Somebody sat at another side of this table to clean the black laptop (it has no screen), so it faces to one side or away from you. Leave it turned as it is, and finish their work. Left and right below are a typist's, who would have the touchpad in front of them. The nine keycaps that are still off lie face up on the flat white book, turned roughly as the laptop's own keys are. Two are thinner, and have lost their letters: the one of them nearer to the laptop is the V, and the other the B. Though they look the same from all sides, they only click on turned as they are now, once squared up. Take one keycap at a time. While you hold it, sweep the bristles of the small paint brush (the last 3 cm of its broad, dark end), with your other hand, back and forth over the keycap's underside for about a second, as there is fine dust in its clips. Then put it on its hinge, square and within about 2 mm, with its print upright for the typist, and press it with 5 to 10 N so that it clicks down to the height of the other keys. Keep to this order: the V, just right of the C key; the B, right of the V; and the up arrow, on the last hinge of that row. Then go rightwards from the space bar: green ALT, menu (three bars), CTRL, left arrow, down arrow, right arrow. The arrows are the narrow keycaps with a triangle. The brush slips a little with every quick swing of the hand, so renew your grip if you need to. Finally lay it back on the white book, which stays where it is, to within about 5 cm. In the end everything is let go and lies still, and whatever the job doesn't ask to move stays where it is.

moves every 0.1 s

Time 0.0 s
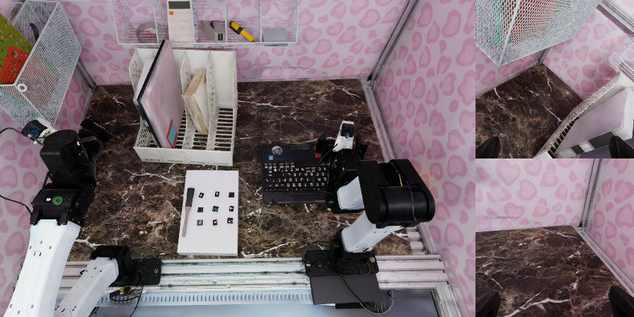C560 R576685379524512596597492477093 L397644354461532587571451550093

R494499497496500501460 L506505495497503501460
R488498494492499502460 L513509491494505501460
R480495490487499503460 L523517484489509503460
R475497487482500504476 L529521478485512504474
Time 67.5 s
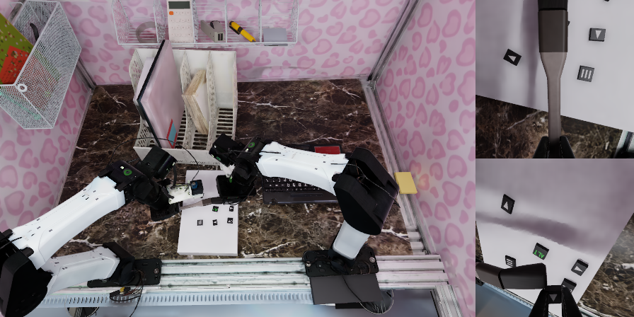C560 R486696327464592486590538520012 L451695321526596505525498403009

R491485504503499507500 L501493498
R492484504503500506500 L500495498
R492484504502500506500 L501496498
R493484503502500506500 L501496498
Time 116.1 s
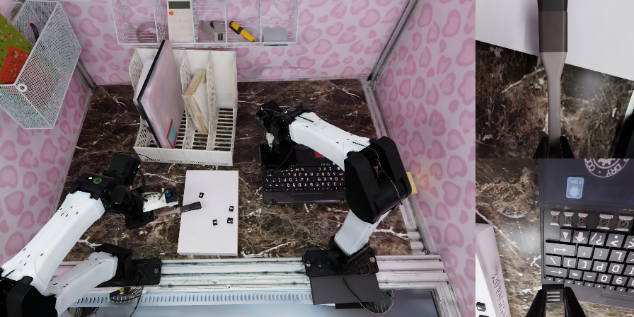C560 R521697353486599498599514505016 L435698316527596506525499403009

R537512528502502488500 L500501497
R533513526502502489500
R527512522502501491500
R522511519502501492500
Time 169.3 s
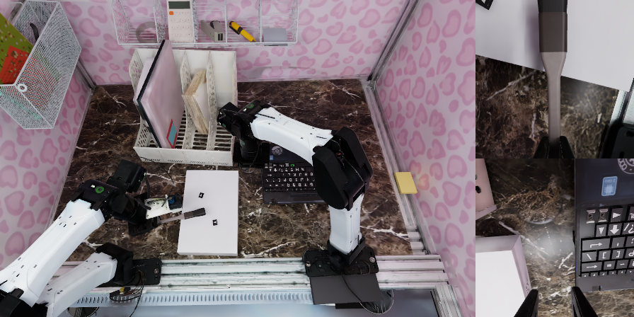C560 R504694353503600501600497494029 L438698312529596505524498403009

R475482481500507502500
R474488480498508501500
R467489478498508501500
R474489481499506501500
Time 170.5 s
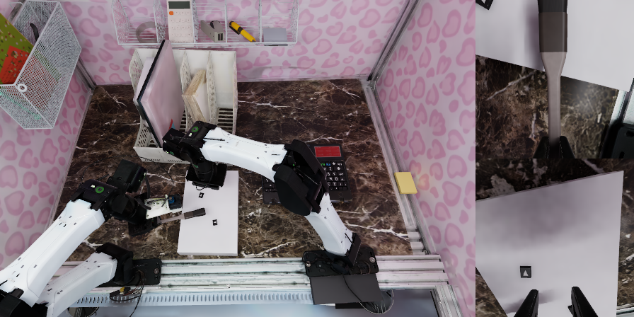C560 R473696338502600501598498480029 L438698312529596505524498403009

R481502488499505501500
R488503494499505501500
R488503497499505501500
R488503498499504502500
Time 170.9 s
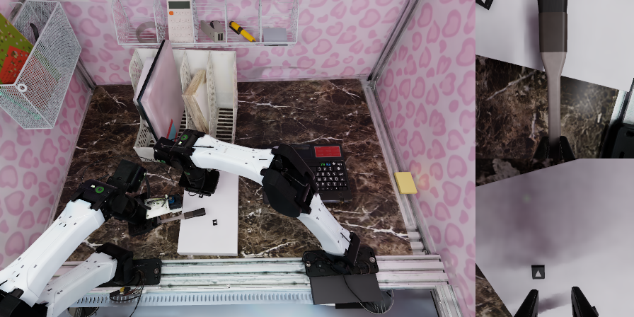C560 R469700336503600500597497476029 L438698312529596505524498403009

R488500497500503503500
R491496497500502503500
R493495499500502503500
R494497501500502503500
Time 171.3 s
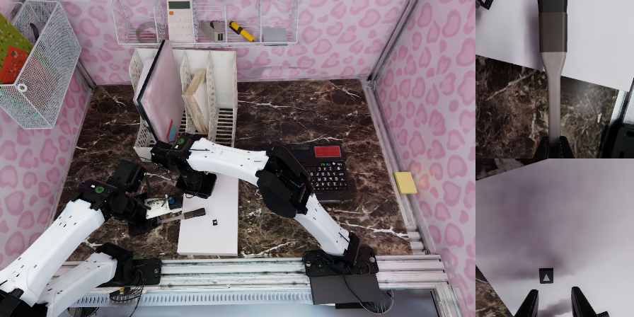C560 R467703335503600500596497474029 L438698312529596505524498403009

R495499502
R496500502
R497500502
hold
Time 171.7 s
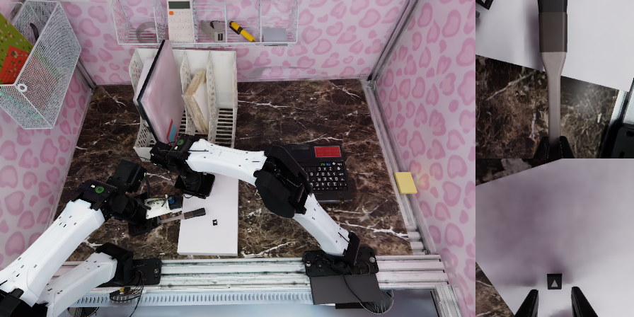C560 R465704336501600501596499473029 L438698312529596505524498403009

R501497500
R502496500
R502495500
R503495499
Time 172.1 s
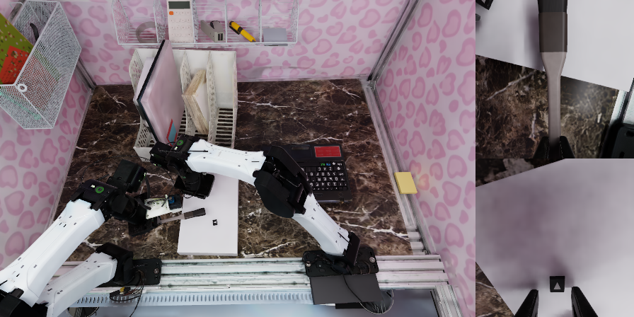C560 R465705336501600501596499473029 L438698312529596505524498403009

R503495499
R503495499
R503495500
R503495499
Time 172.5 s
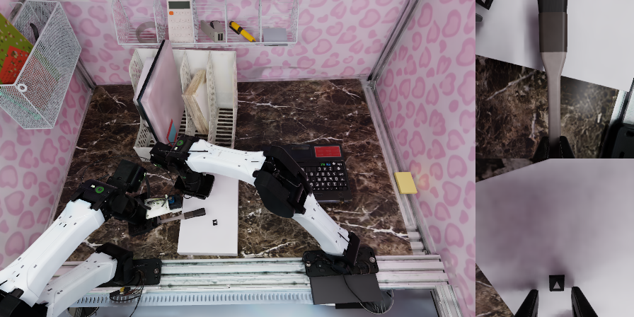C560 R465705336501600500596499473029 L438698312529596505524498403009

R502495500
R502494500
R501494500
R500494500
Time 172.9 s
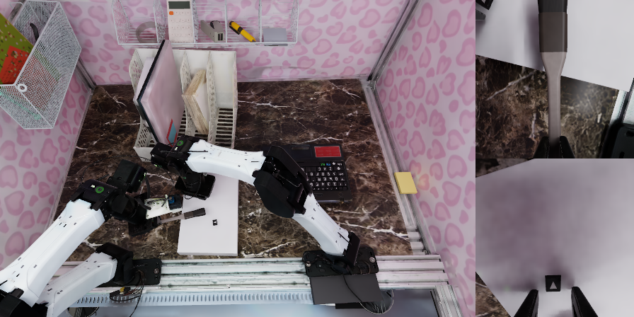C560 R465705335502600499596498473029 L438698312529596505524498403009

R500494501
R499494501
R499496501
R499498501
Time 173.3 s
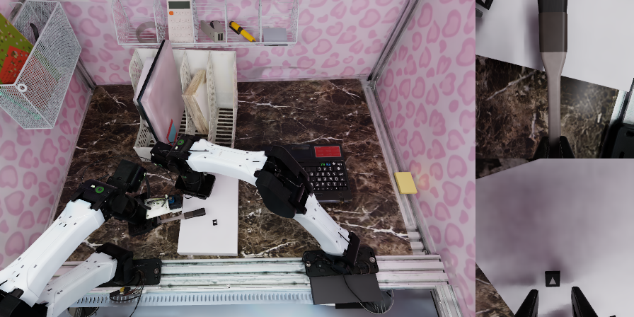C560 R465704335501600499596499473029 L438698312529596505524498403009

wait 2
R499503501
R499506501
R499509501
R499510501
R498511502
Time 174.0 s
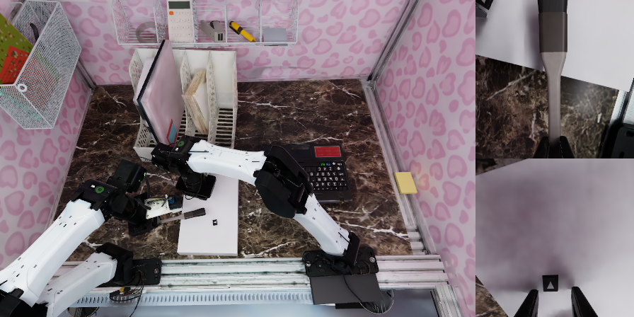C560 R466705335502600499596498473029 L438698312529596505524498403009

R497511502
R497511502
R497509502
R498508502
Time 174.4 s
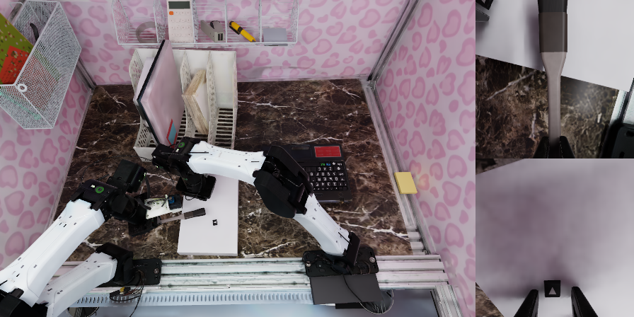C560 R466706335501600499596499473029 L438698312529596505524498403009

R498507502
R499507501
R499507501
R499507501
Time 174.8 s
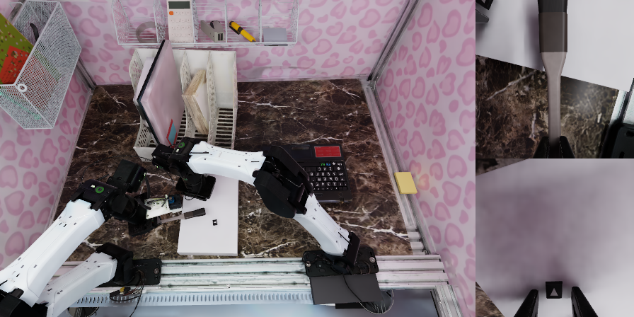C560 R465707335500600500596500473029 L438698312529596505524498403009

R499506501
R500505501
R501505501
R501505500
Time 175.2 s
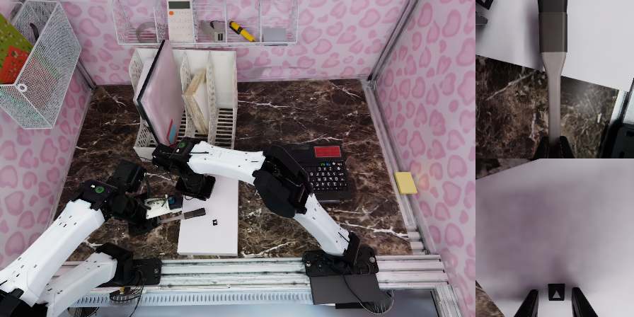C560 R465707336500600500596500473029 L438698312529596505524498403009

R501504499
R501504499
R501504500
R501504499
R501504499
R501504499
R501504499
R501504500
R501504499
R501504500
R501504500499500499479
R501503500499500499479
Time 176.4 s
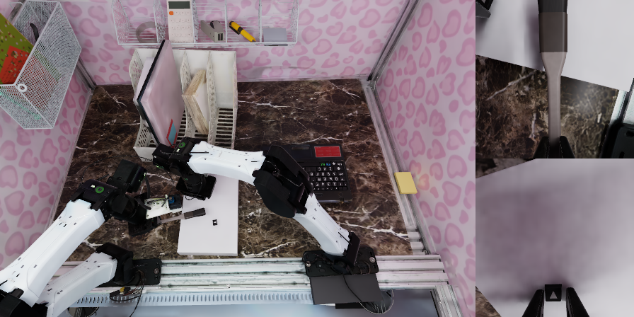C560 R465707336501600500596499473016 L438698312529596505524498403009

R499502499499500499489
R499502500
R499502500
R499502500
R499487500500500500504
R499472500
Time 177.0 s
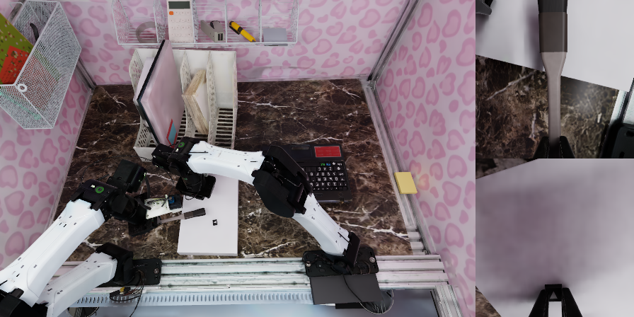C560 R465707336502600499596498473012 L438698312529596505524498403009

R499468500
R502459499500494507500
R506454496500488512500
R514451492501482517500
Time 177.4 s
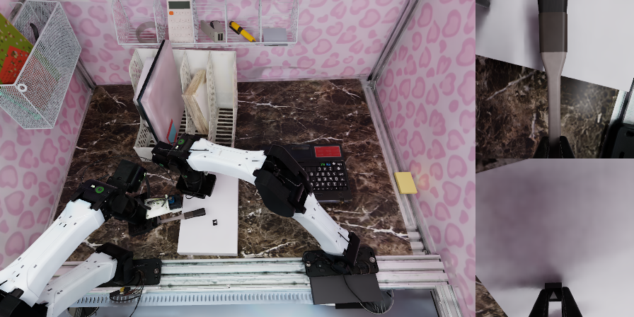C560 R467704335501600496598498478012 L438698312529596505524498403009

R514442493503479524500
R515444492504478528500
R513451492504477529500
R513462491504476529500 L513500508
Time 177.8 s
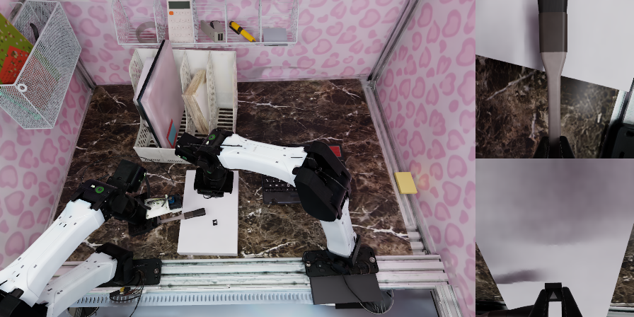C560 R478695331485599493599515496012 L438699312529596505524498403009

R512468490504476528500 L525500515
R504471493505481524500 L525499516
R498471496505484522500 L525496522503498499491
R495472497505486520500 L524494524505497499491
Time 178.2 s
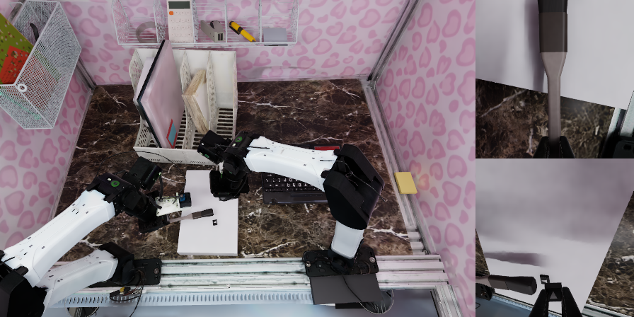C560 R483694328472595489595529511012 L444700314527596500523494403009

R498475497505488518500 L525493524505498499491
R500474497505490516500 L523495522504498499491
R496473499505492514500 L516496518504497498491
R494477500505494512500 L510491514504498498491
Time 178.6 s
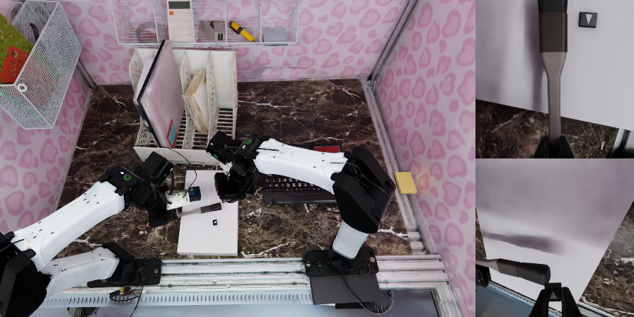C560 R485694327466593486592536517012 L449700317527596501524495403009

R493481501505496511500 L506488510504498499491
R494484501504497510500 L505486509504499499491
R494484502504498509500 L504487506
R493483503505498509500 L502487504
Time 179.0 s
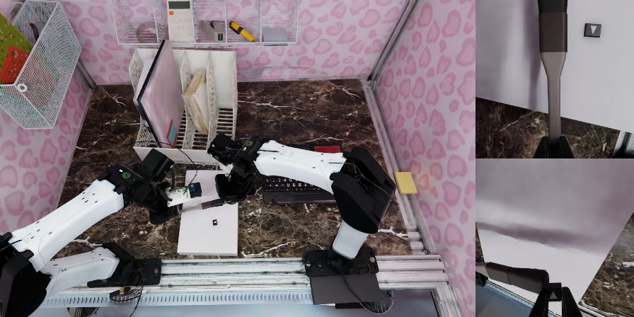C560 R485696327466593486591537519012 L450697319528596503525496403009

R492484502505498509500 L502486503
R493484502504498509500 L502487504
R493482502504498509500 L503490504
R493480502504498508500 L503492504
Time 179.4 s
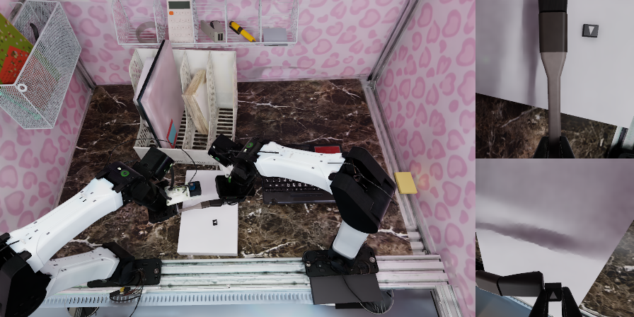C560 R485697327465593486591537519012 L450695319527596503525496403009

R493480502504499508500 L503493504
R493480502504499508500 L504493504503501499491
R493480502504499508500 L504493505503501499491
R494481502504499507500 L504494505503501498491
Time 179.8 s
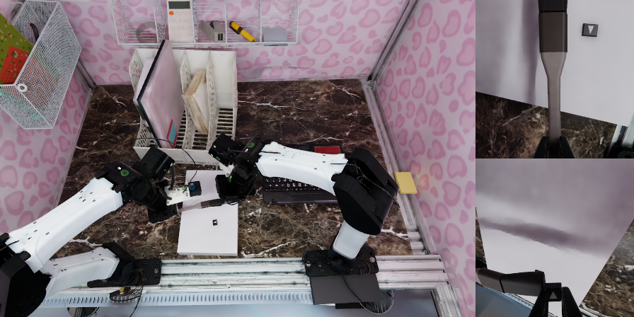C560 R485695327463592487590539520012 L450695319527596503525497403009

R494484502503499506500 L504496504
R495491501502499504500 L503497503
R498497500 L502498502
L502499501
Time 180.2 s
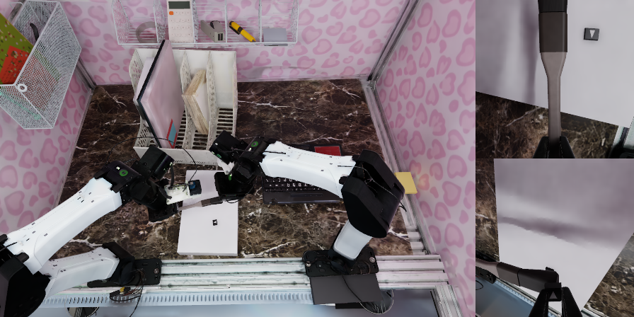C560 R483692327458590489588543521012 L451694320528596505525498403009

hold
hold
hold
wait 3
L498500506
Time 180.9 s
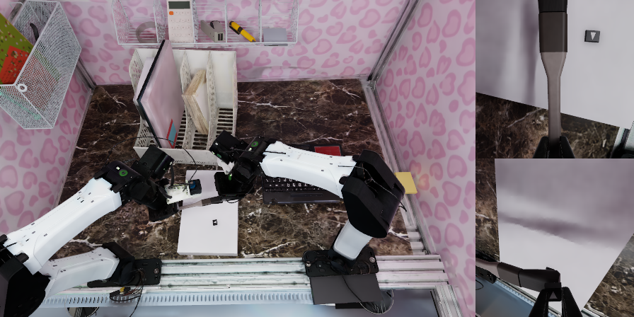C560 R483692327458590489588543522012 L451694320528596506525498403009

L496500512
L498500505
L501501495
L503502485
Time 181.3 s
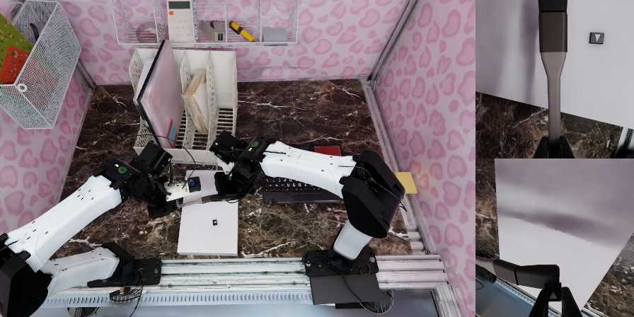C560 R483692327458590489588543522012 L451693321530595506524499403009

L503502480
L497505491498498502491
L492508502497497503491
R499501502 L490508511496497503491
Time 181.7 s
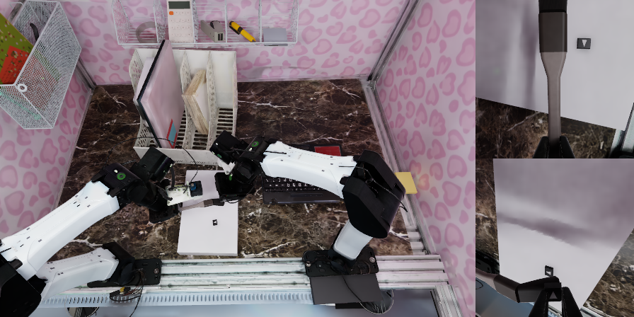C560 R484692327459590489588543521012 L452692319530595507523499403009

R499501502 L490507516497498503491
L496504506
L501502495
L503502485
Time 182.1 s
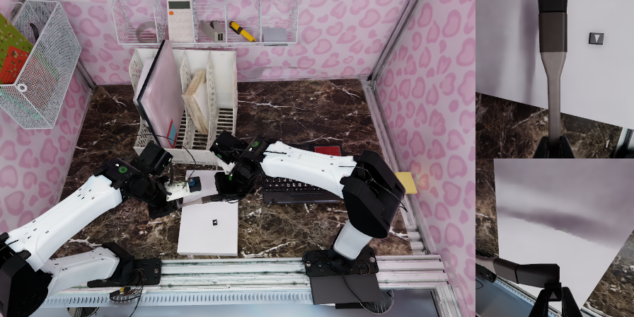C560 R484692327459590489588543522012 L451693321530595506524499403009

L503502481
L497505491498498502491
L492508502497497503491
L489508511497497503491
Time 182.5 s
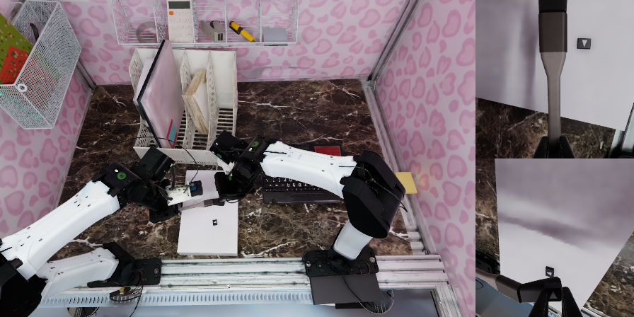C560 R483692327458590489588543522012 L452692319530595507523499403009

L490507516497498503491
L495504506
L501502495
L503502485
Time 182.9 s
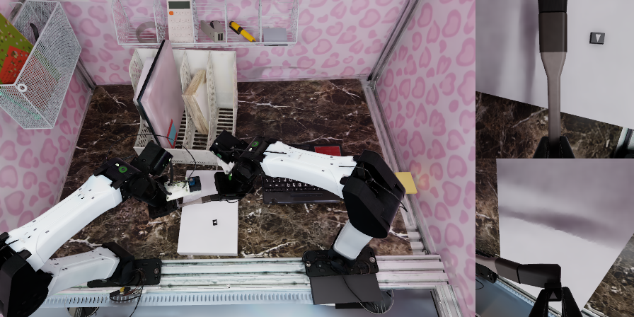C560 R483692328458590489587543522012 L451693321529595506524499403009

L503502480
R509500505500501497500 L491508484
R517498511500503495500 L481514489497498502491
R527500521501504491500 L470516497497498503491
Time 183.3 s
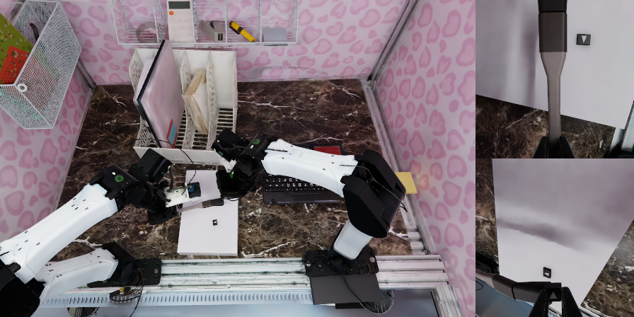C560 R486691330459591490589542520012 L450693318531595508524500403009

R535502526501505489500 L465516502497499503491
R536504525501504488500 L466516502497501503491
R537508524501504486500 L466516501496504503491
R537510524500504486500 L466515500495505502491
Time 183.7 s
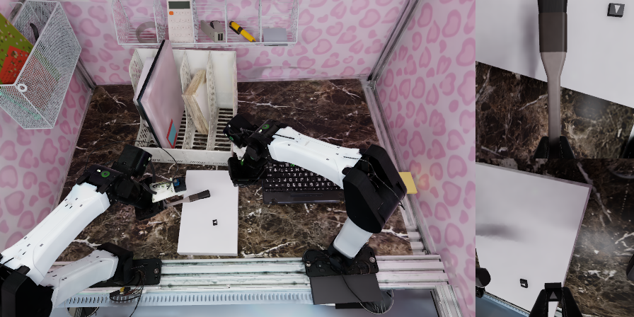C560 R495691340468594494593533515012 L440694323530595511529502404009

R536510523500504486500 L468514500495505502491
R537511524500504486500 L473514498494506502491
R537512525501504486500 L477512497494506501491
R535512523501503487500 L480510497494506500491
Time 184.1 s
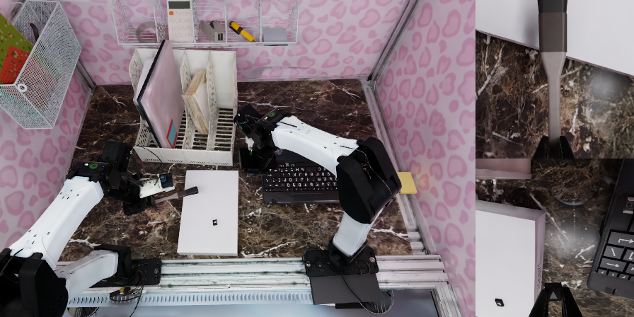C560 R504694348477597497597523510012 L432696327530595511528502404009

R535514524501504486500 L484508497495505500491
R535515525501504486500 L489505497495505500491
R533515524501504486500 L492504496495504500491
R530517520500503487500 L495504495495502500491
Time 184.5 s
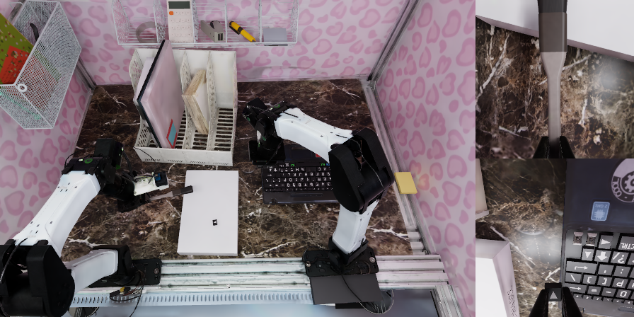C560 R514699358489599500599511504012 L428698329530595510525502403009

R524516515500503489500 L497504492495501500491
R520515511500502491500 L498504491494501500491
R517512509500502492500 L499504491494500499491
R512512507501502493500 L499504491494500499491
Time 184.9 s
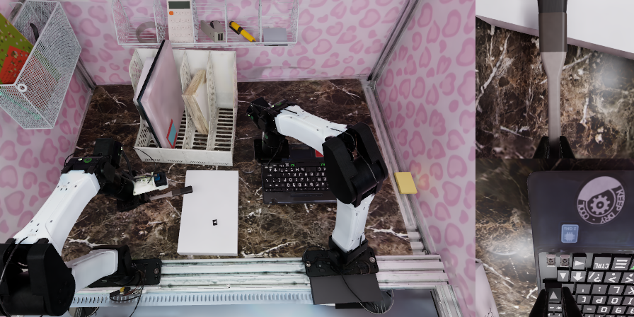C560 R519703362497600500600503502012 L427698329530595510524502403009

R509511505501502494500 L499504491494500499491
R507511503501501495500 L499503492495500500491
R506510501500502496500 L499502494496500500491
R506511499499502496500 L500501496
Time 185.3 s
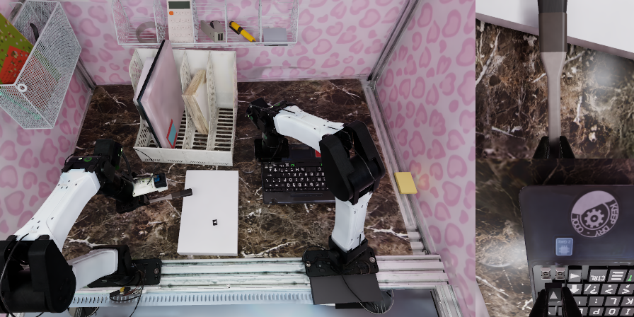C560 R520705364500600502600500502012 L427698327531595506524498403009

R506512497499502497500 L500501498
R506512496498501497500
R506512495498501497500
R507511494498501497500
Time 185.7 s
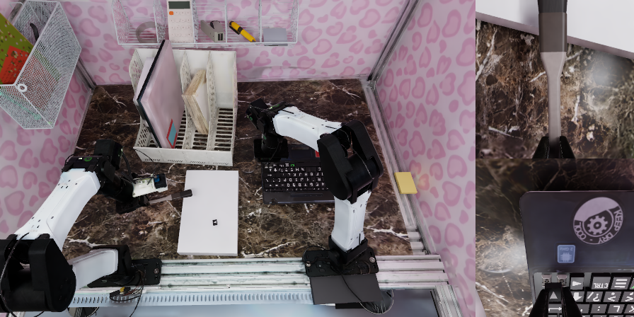C560 R520706365500600503600500502012 L427699327531595505524497403009

R507509494498502497500
R507508493497502497500
R507507494497502497500
R507507493497501497500
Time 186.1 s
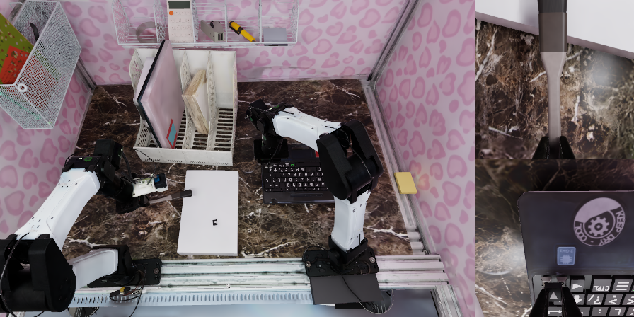C560 R520707365500600503600500502012 L427699327531595505524497403009

R507506494498501497500
R505504495498501497500
R503502497
R501500498
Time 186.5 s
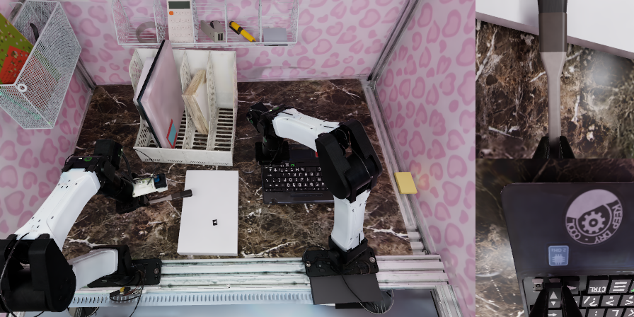C560 R521709363502600501600498501012 L427699327531595505524497403009

hold
hold
hold
hold
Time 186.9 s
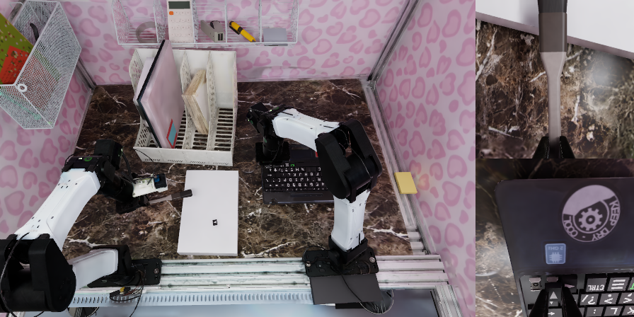C560 R522709363503600501600497500012 L427699327531595505524497403009

hold
hold
R499499501501500501514
R499499502501500501509
